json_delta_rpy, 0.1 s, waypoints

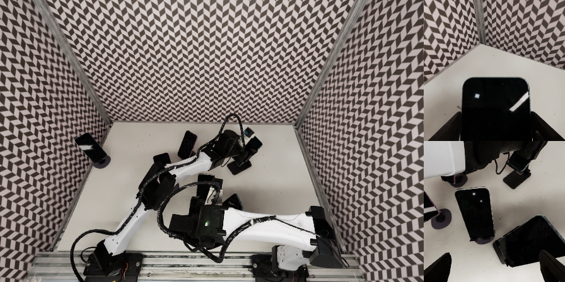R 162 -58 214, 74 -9 -67, -17 -98 -6, 98. L 464 -232 144, 48 -80 -36, -86 -51 -1, 71. Camera -96 -47 869, 63 0 -78, 1 -100 1

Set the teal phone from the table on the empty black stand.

{"right": {"position": {"x": 0.4, "y": -1.1, "z": 0.1}, "rotation": {"roll": -0.2, "pitch": -0.2, "yaw": 0.0}, "grip": 1.00}, "left": {"position": {"x": 0.3, "y": -0.2, "z": 0.2}, "rotation": {"roll": -0.6, "pitch": -0.5, "yaw": 0.3}, "grip": 0.61}}
